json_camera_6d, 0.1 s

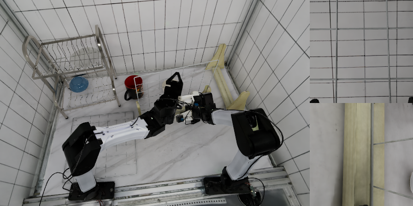R 154 56 945, -58 4 81, -21 -97 -11, 0. L 91 -91 726, 26 -81 52, 1 54 84, 86. Camera 864, -3 -55 -83
{"right": {"position": [0.154, 0.056, 0.945], "rotation": [-0.783, 0.234, -0.576, -0.212, -0.971, -0.106], "gripper": 0.000}, "left": {"position": [0.091, -0.091, 0.726], "rotation": [0.965, 0.216, -0.152, 0.010, 0.544, 0.839], "gripper": 0.086}}

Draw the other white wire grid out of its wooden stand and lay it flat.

{"right": {"position": [0.158, 0.058, 0.952], "rotation": [-0.796, 0.225, -0.562, -0.204, -0.974, -0.100], "gripper": 0.000}, "left": {"position": [0.093, -0.096, 0.728], "rotation": [0.964, 0.215, -0.159, 0.018, 0.540, 0.842], "gripper": 0.087}}
